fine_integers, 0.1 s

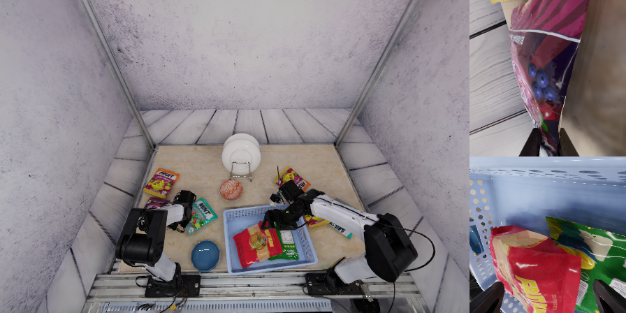R 193 -86 81, -12 54 -83, 13 -82 -56, 86. L 254 416 35, 18 79 -58, -21 -55 -81, 14. Camera -125 68 900, 66 0 -75, -1 -100 -1
19306,-8617,8080,-25432,-2158,1092,8580,25427,41575,3491,-21692,3339,-795,1418

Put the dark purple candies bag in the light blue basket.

19336,-11165,8306,-25706,-2520,1102,8640,26507,40979,7591,-21695,3392,-1386,0
